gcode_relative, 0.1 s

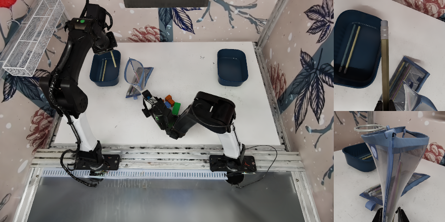R 291 92 122, 84 53 -11, 54 -83 14, 15. L 466 253 259, 51 2 -86, 30 -94 15, 6. Camera -198 -36 882, 47 3 -88, 1 -100 -2

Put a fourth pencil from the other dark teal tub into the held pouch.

T1 G91 G1 X0.0 Y0.0 Z0.0 A0.0 B0.0 C0.0 S0.0
T2 G91 G1 X-8.0 Y-21.4 Z-7.6 A-0.7 B1.0 C-0.7 S0.0
